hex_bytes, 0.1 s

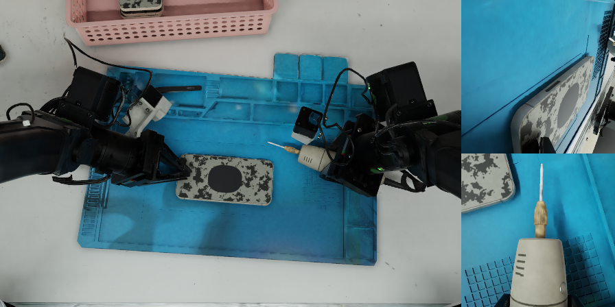R 154 823 265, -42 89 16, 37 1 93, 35. L -74 838 255, 80 60 -8, 60 -80 -6, 0. Camera 859, 0 95 32, 100 0 0

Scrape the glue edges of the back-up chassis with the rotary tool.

7F881881F7F6823811FFF800800800800800800FFF
